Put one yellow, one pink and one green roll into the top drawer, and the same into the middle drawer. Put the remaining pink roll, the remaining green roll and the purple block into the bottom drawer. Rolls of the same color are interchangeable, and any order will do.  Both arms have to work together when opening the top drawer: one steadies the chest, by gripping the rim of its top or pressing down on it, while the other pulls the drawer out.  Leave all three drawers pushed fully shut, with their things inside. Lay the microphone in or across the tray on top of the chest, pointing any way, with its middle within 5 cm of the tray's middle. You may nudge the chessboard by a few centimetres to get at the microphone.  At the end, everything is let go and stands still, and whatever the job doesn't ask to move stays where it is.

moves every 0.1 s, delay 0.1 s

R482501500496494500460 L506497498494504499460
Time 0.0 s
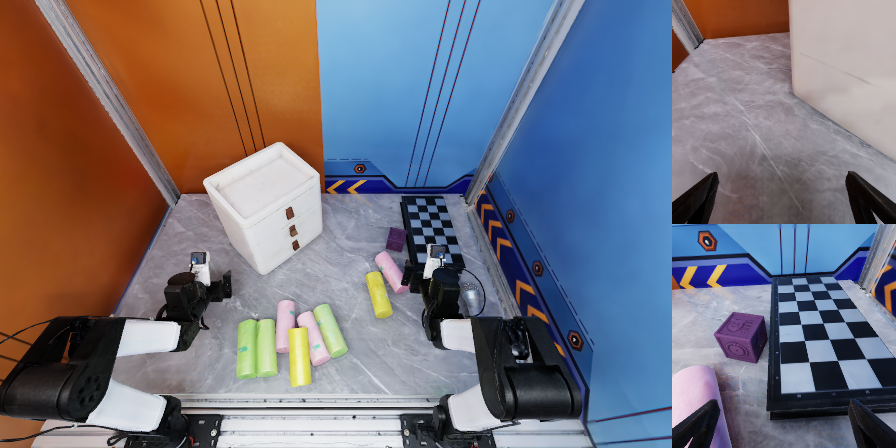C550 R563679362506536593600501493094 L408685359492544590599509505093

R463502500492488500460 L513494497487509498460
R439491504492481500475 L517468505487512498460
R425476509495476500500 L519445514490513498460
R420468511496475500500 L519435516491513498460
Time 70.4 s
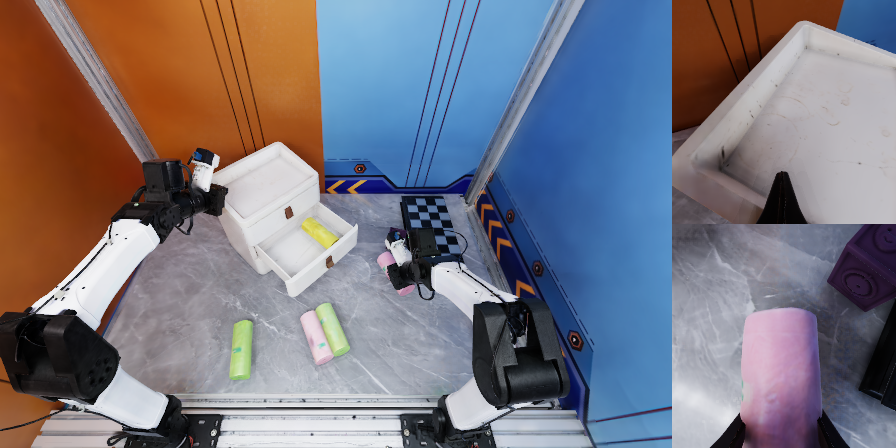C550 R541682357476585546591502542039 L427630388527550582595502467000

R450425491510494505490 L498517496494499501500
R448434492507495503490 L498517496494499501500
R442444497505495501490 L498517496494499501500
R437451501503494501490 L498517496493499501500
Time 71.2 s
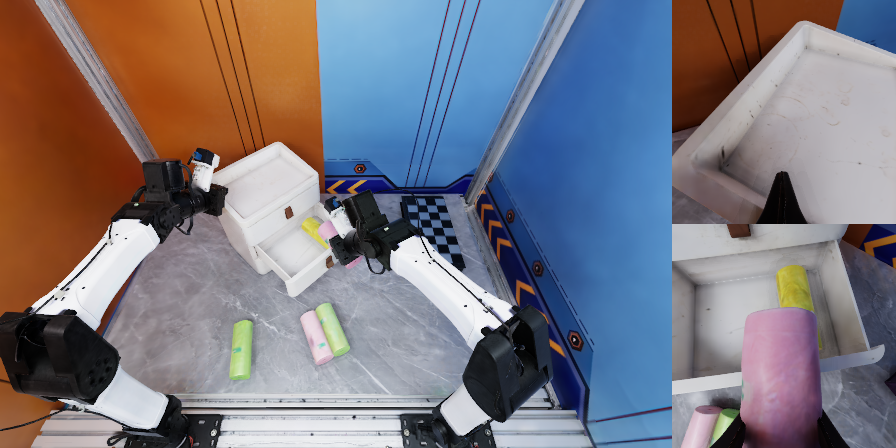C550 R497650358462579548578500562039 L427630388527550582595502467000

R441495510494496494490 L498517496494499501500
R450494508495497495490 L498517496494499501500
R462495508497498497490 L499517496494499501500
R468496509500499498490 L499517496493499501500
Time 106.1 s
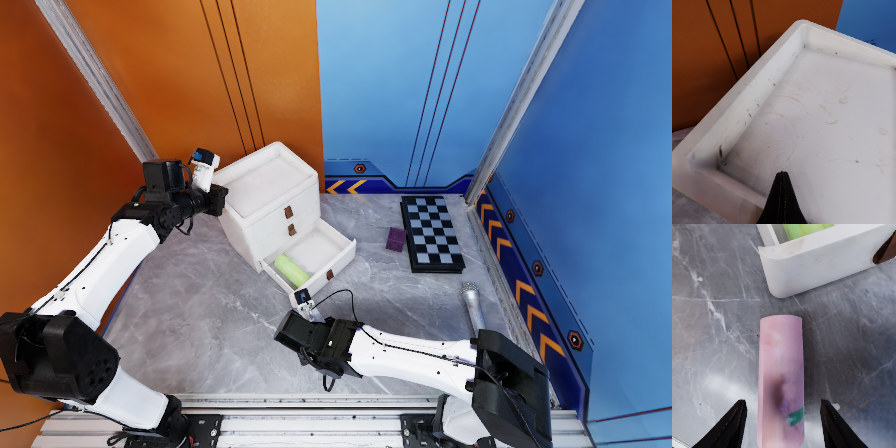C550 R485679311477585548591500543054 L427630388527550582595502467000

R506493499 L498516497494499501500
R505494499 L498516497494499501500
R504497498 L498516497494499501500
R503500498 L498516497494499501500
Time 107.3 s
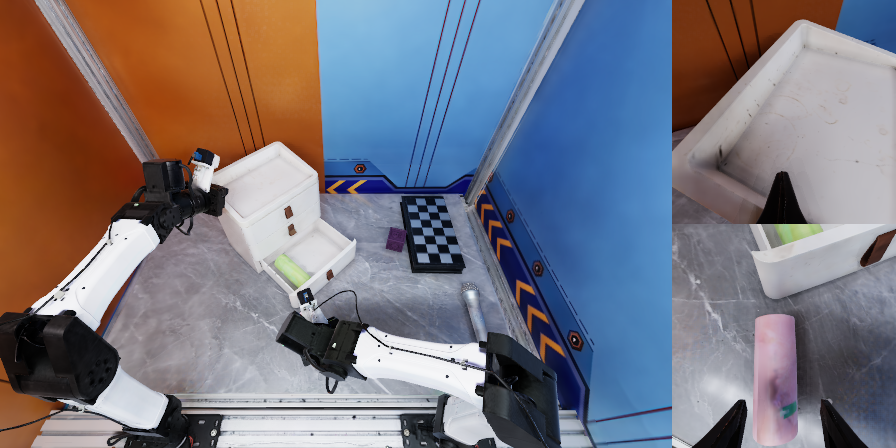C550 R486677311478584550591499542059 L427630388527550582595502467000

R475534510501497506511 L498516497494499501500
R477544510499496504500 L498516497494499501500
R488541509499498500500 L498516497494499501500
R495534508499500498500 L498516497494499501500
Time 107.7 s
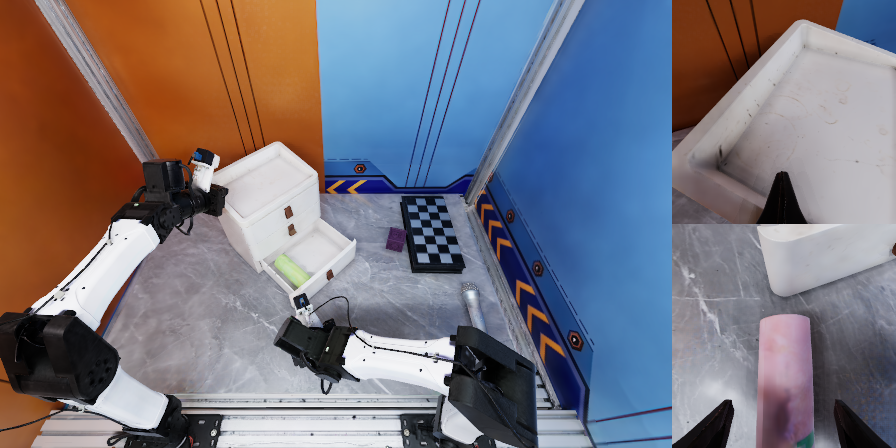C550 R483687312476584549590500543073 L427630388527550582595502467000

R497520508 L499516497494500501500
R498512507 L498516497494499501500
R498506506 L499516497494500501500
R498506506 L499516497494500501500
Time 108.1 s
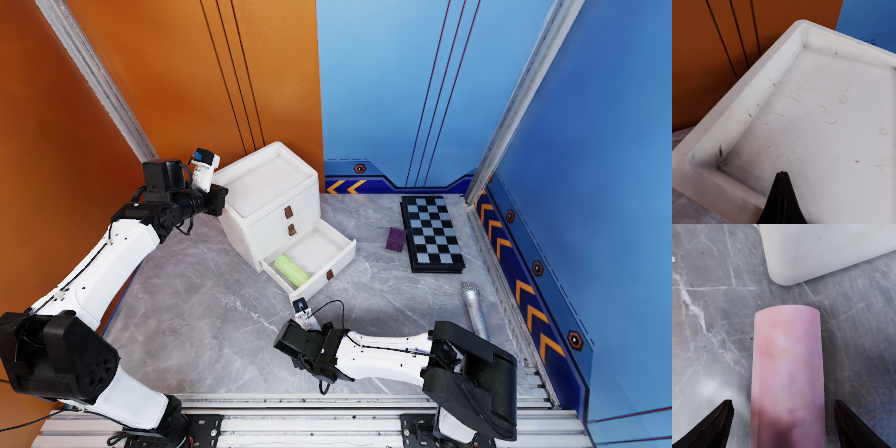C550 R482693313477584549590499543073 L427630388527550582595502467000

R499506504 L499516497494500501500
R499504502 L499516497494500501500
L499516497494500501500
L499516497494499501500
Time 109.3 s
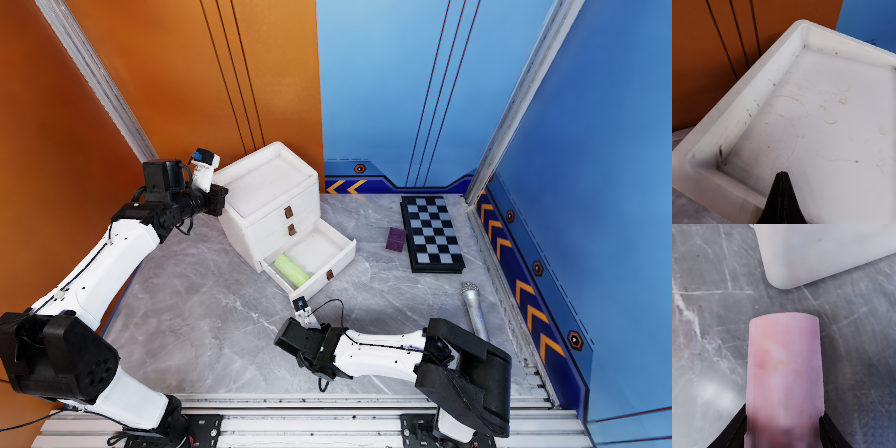C550 R482694314478584549590499543041 L427630388527550582595502467000

R511454495504497498460 L498516497494499501500
R504439502509494504490 L499516497494499501500
R497438519514489510490 L499516497494500501500
R495445533517485513490 L498516497494499501500
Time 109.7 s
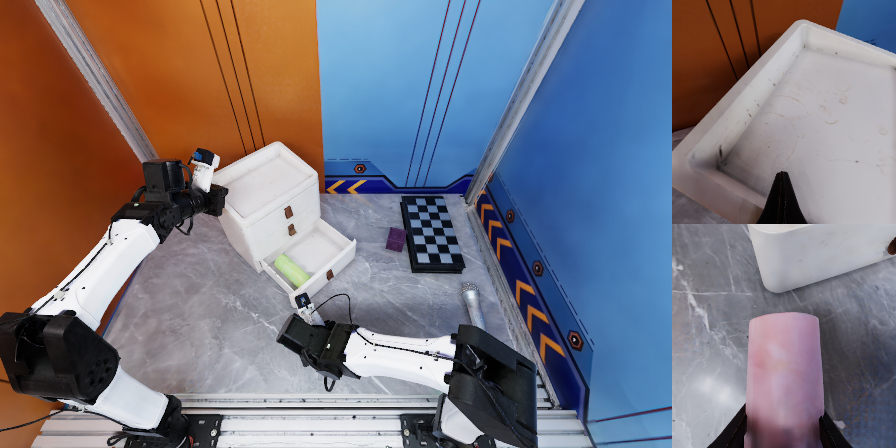C550 R485684313476583550589498546041 L427630388527550582595502467000

R501458551515483511490 L498516497494499501500
R506467560512482508490 L499516497494500501500
R506473564506481505490 L498516497494499501500
R502474564503480503490 L498516497494499501500
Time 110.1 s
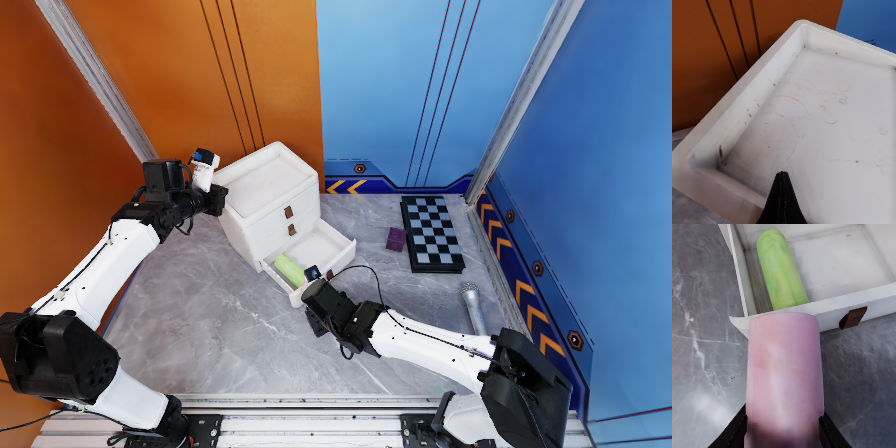C550 R490674330466576555585500553041 L427630388527550582595502467000

R493476567499480501490 L499516497494500501500
R489480567496480499490 L498516497494499501500
R487487564493481497490 L499516497494499501500
R487493561491483496490 L499516497494500501500
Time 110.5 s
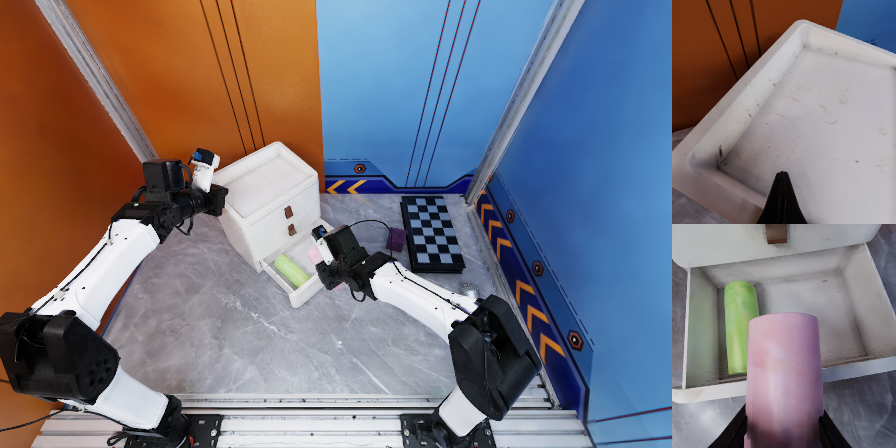C550 R492669356460577549579501562041 L427630388527550582595502467000

R487496550491485496490 L498516497494499501500
R488497539492488496490 L498516497494499501500
R489499526494490497490 L499516497494500501500
R489500521495492498490 L498516497494499501500
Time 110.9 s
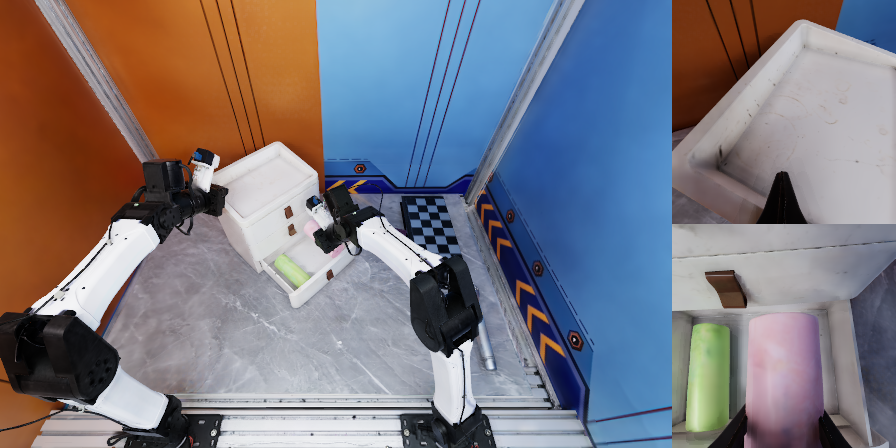C550 R488668377459582541572501569041 L427630388527550582595502467000

R490507518497493499490 L498516497494499501500
R490513519499495500490 L499516497494500501500
R492520513501496502490 L499516497494500501500
R492522509503497503490 L499516497494500501500
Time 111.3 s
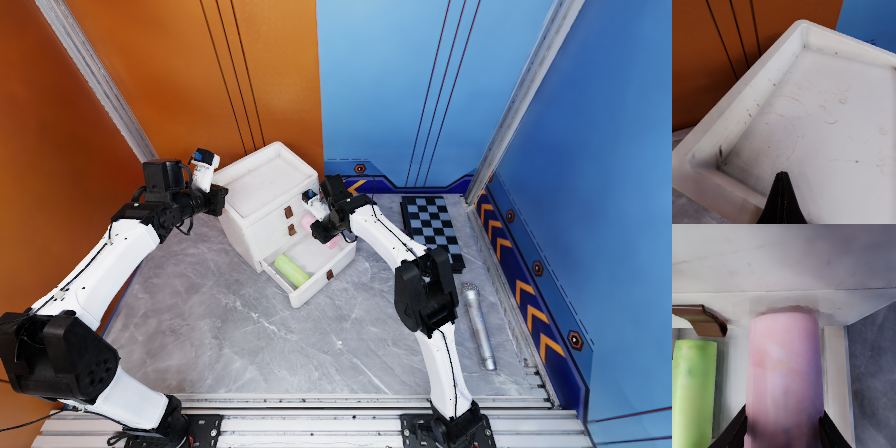C550 R486671384460584537569501572041 L427630388527550582595502467000

R492522505504498504490 L499516497494500501500
R493524503504498504490 L499516497494500501500
R493524502504499504490 L499516497494500501500
R493522501504499504490 L499516497494500501500
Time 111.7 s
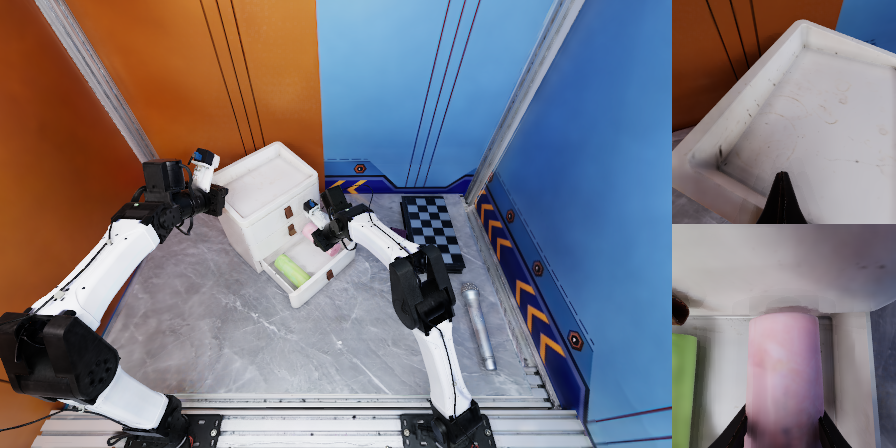C550 R487682384460585535569502573041 L427630388527550582595502467000

R495520500503500502490 L499516497494499501500
R498518498502501501490 L499516497494499501500
R497510500 L499516497494500501500
R496504501 L498516497494499501500
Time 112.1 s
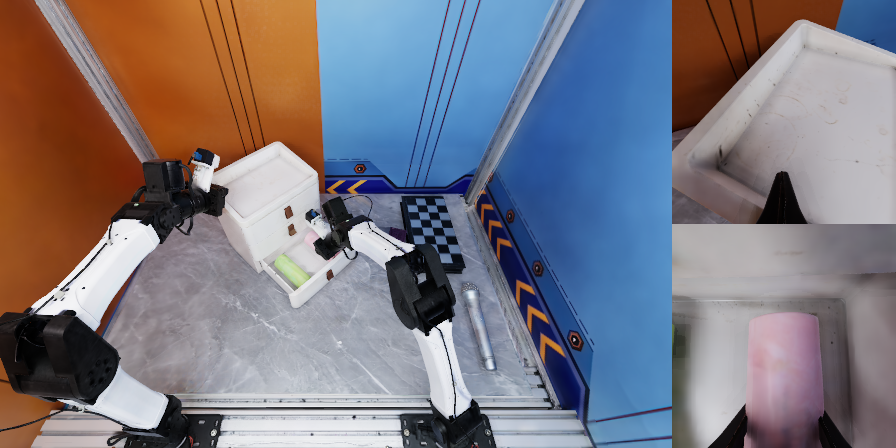C550 R488690382461585535569502573041 L427630388527550582595502467000

R494498503 L498516497494499501500
R495497503 L499516497494500501500
R495498502 L498516497494499501500
R495498501 L498516497494499501500
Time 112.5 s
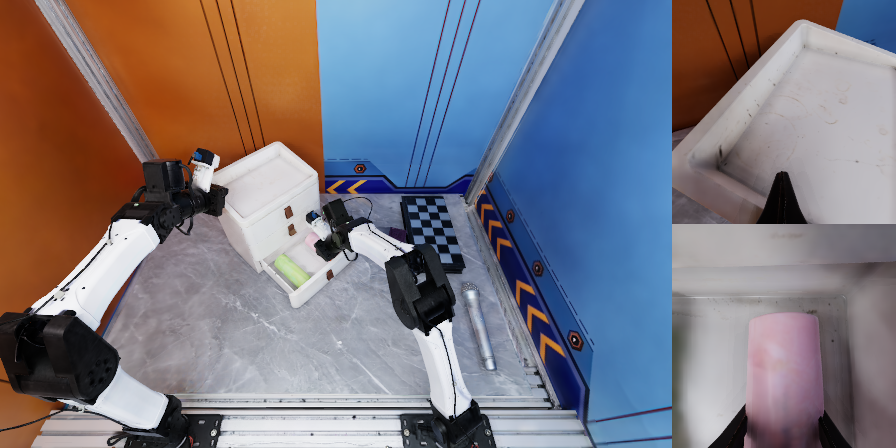C550 R488690383461585536569501573041 L427630388527550582595502467000

R496499501 L499516497494500501500
R498499501 L498516497494499501500
L499516497494499501500
L499516497494500501500
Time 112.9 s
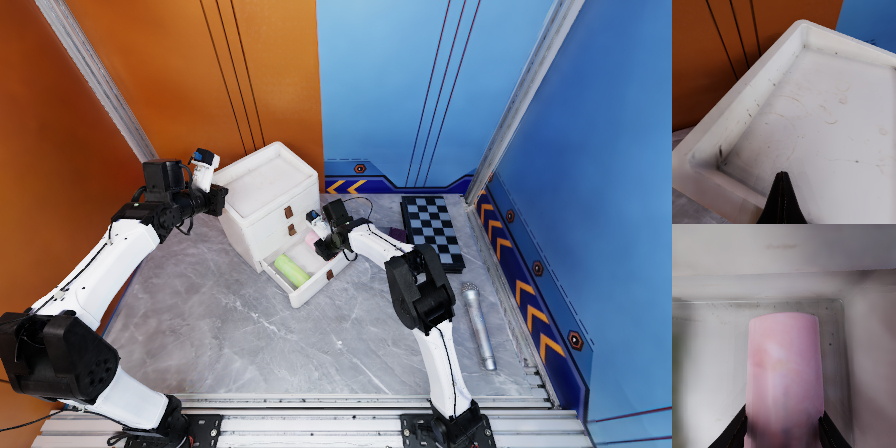C550 R487690383460584537569501572041 L427630388527550582595502467000

L498516497494499501500
L498516497494499501500
L499517497494500501500
R500500499500500499515 L498516497494499501500
R500499499499500499515 L498516497494499501500
R504485495497501498514 L499516497494500501500
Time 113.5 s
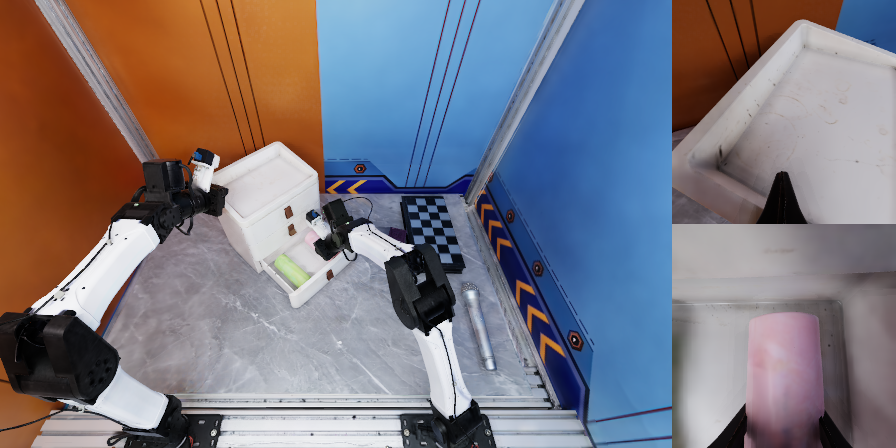C550 R488690383460584538570501572047 L427630388527550582595502467000

R508472491494502496500 L498516497494499501500
R516455496496509497500 L499516497494500501500
R522441504501514498500 L499516497494500501500
R540443507503524500500 L499516497494500501500
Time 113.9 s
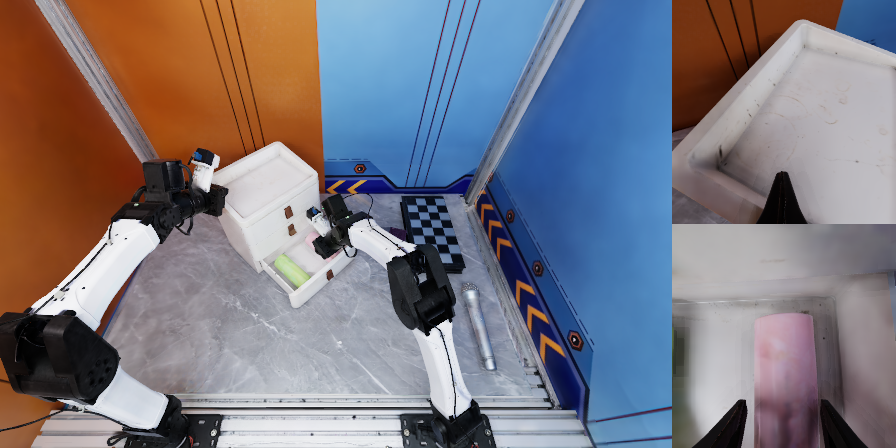C550 R489685383464586536572502569054 L427630388527550582595502467000

R552447511505531501500 L499516497494500501500
R567457513506537502500 L499516497494500501500
R577471511505541502500 L499516497494500501500
R580484509503542501500 L499516497494499501500
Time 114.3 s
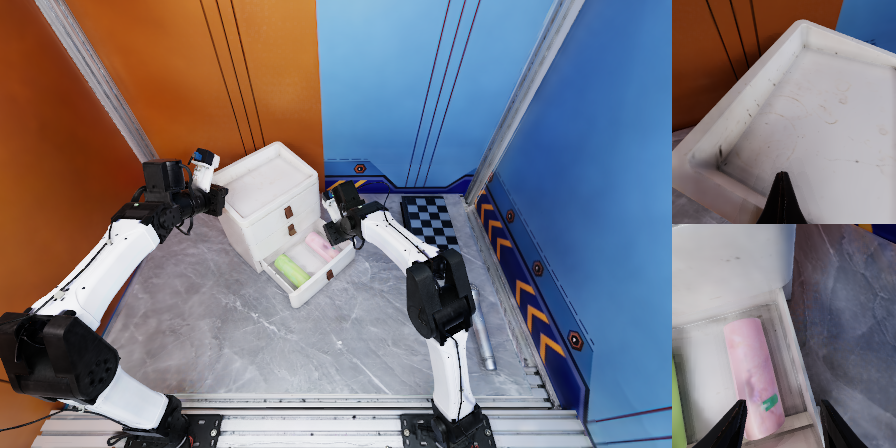C550 R502672385474584548588500547054 L427630388527550582595502467000

R577487510504542502500 L499516497494499501500
R574490509505541501500 L499516497494500501500
R574492507505540501500 L498516498494499501500
R568495506505537501500 L498516497494499501500
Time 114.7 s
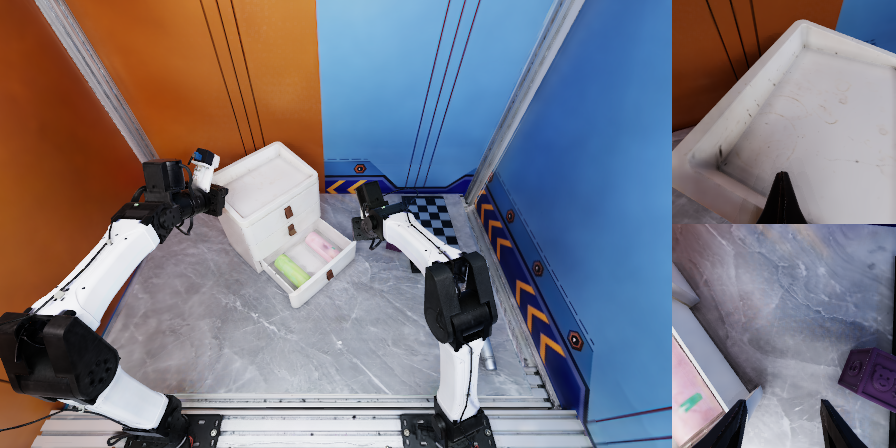C550 R524673387496584554600499509054 L427630388527550582595502467000

R562496505505533501500 L499516497494500501500
R550499501502525500500 L498516497494499501500
R539501497500518500500 L498516497494499501500
R525499497500511500500 L499516497494500501500
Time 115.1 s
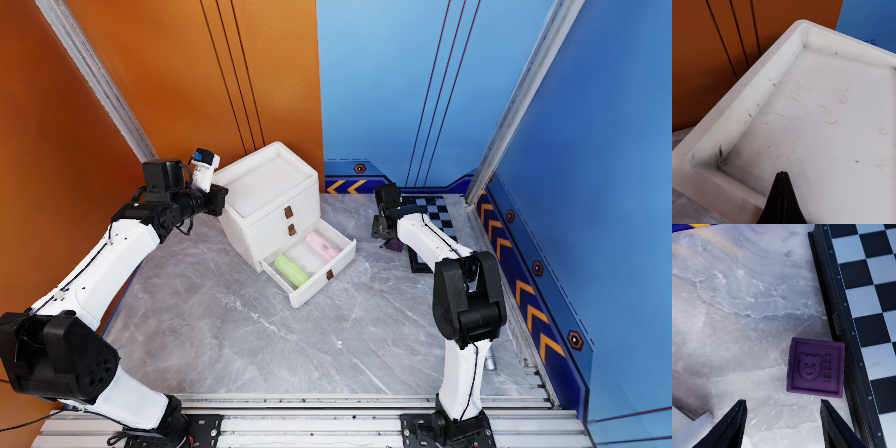C550 R541675389511584553598500479054 L427630388527550582595502467000

R516499496499507500500 L498516497494499501500
R510497496500504499500 L499516497494499501500
R508496497500503499500 L499516497494500501500
R508496497500503499500 L498516497494499501500
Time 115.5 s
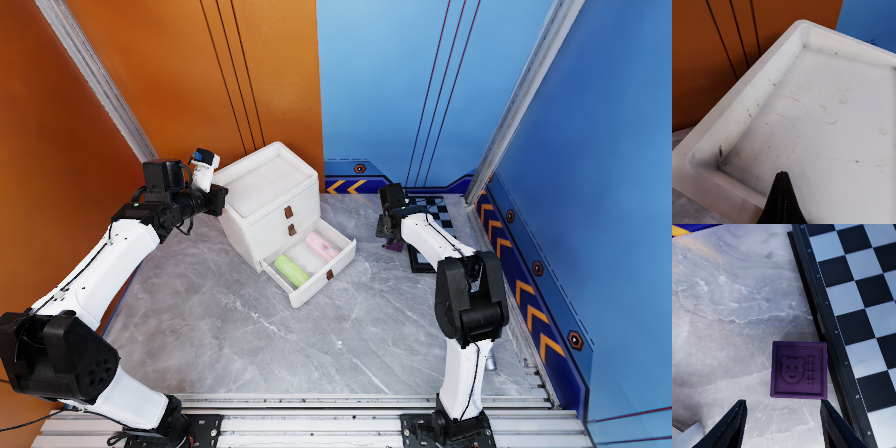C550 R544676388513584552596501474054 L427630388527550582595502467000

R508495497 L498516497494499501500
R508496497 L499516497494500501500
R506496497 L498516497494499501500
R504496498 L498516497494499501500
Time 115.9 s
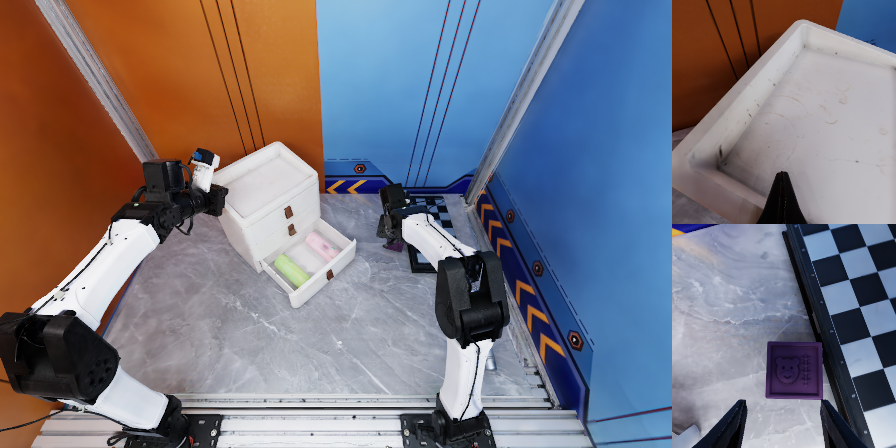C550 R545676388515584552596500472054 L427630388527550582595502467000

R501495499 L499516497494500501500
R500496500 L498516497494499501500
R500498500 L499516497494499501500
L499516497494500501500
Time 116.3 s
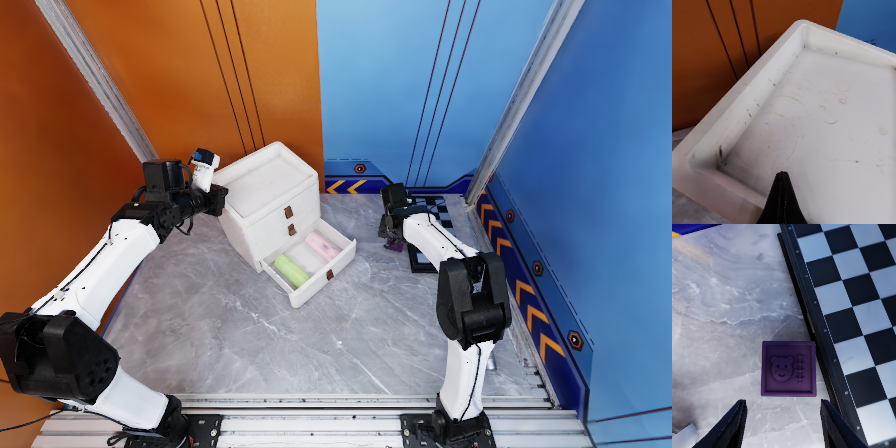C550 R546675388516584552596500471054 L427630388527550582595502467000

L498516497494499501500
L498516497494499501500
R500510509502500500518 L499516497494500501500
R500519518505500501518 L498516497494499501500
R501532521504500501510 L499516497494499501500
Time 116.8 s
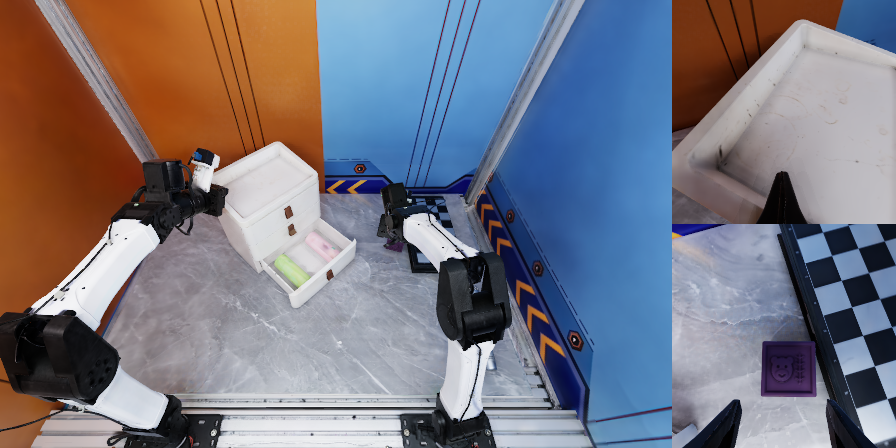C550 R546675388516583553596501471067 L427630388527550582595502467000

R502545521 L499516497494500501500
R502552513497499499500 L498516497494499501500
R503552505494500499500 L498516497494499501500
R501536502496499499500 L499516497494500501500
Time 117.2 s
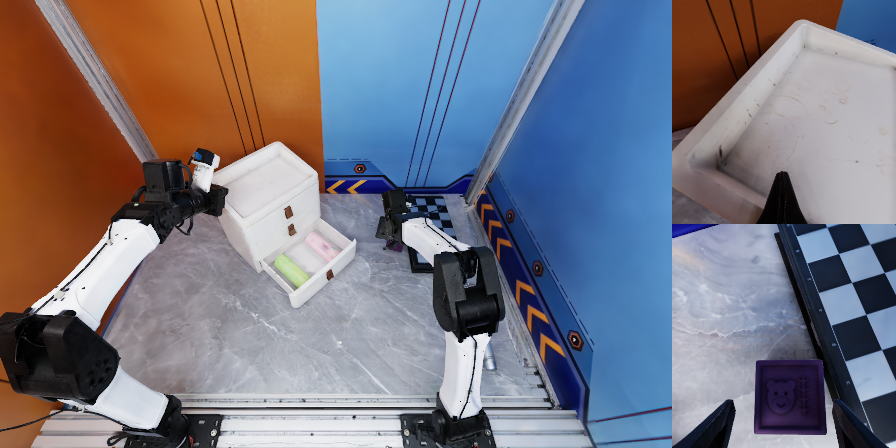C550 R547684392516583554595501469071 L427630388527550582595502467000

R500523503 L498516497494499501500
R499516504 L498516497494499501500
R498515504 L499516497494500501500
R498515503 L498516497494499501500
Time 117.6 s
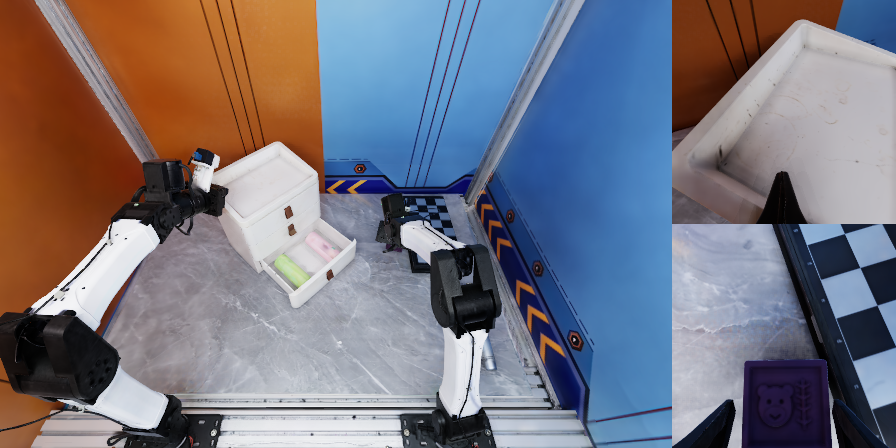C550 R548687392517583553595501469071 L427630388527550582595502467000

R499515502 L499516497494500501500
R499511500 L499516497494500501500
R499506500 L499516497494500501500
L499516497494500501500
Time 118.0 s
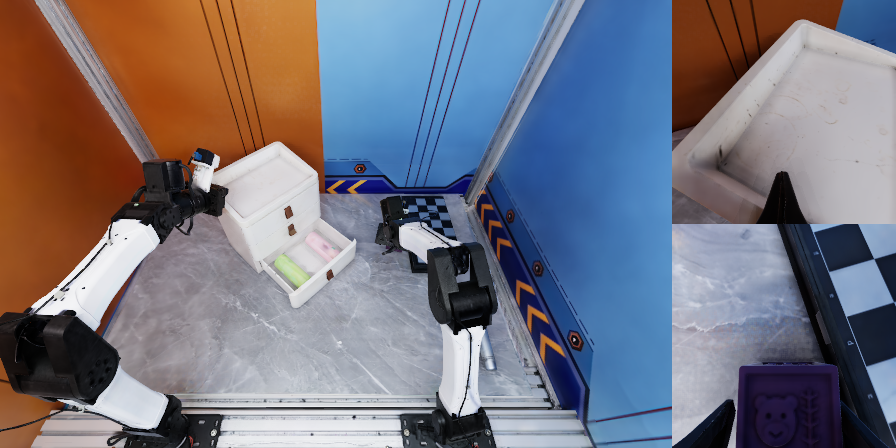C550 R547691393517584552595500470071 L427630388527550582595502467000

L499516497494500501500
L499516497494500501500
L499516497494500501500
R499501499499500500460 L499516497494499501500
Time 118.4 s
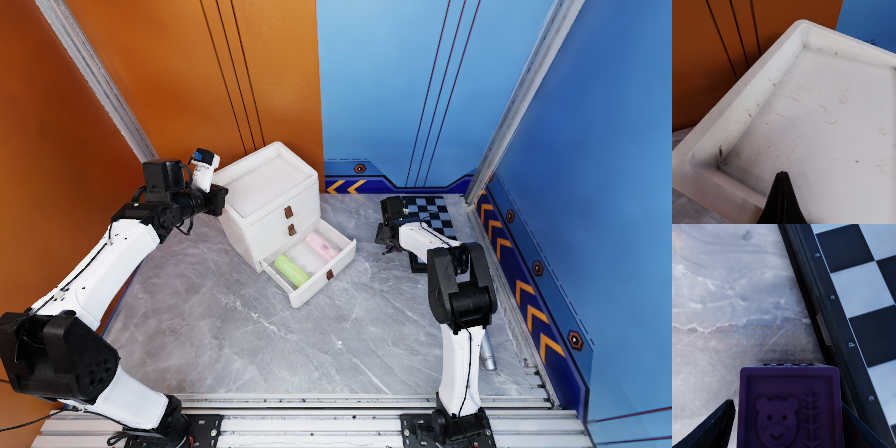C550 R547691393517584552595500470071 L427630388527550582595502467000

R499500499499500500460 L499516497494499501500
R499500499499500500460 L499516497494500501500
R499500499499500500460 L498516497494499501500
R497488488496499500460 L498516497494499501500
